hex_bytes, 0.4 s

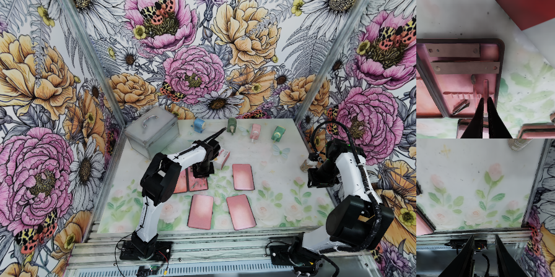R 470 731 359, 0 100 -1, 100 0 -2, 33. L -7 858 462, 0 100 1, 99 -1 13, 7. Camera 885, 2 76 64, 100 -2 0

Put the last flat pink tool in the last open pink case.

800800800800800800A888017FC801800800800FBA
